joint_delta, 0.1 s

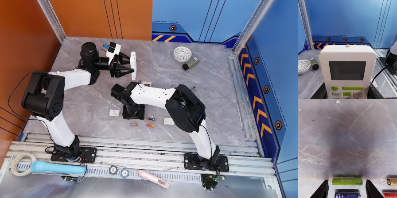R joints 60 122 90 -59 -1 58, 198 41 20, 0 -1 -100, 3 -100 1, 55. L joints -13 102 57 46 78 -3, 351 58 246, -1 -100 0, -100 1 3, 54. Camera -162 -40 842, 50 2 -86, 6 -100 1

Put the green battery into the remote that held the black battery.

R500500500501501499501 L500500500500500500458
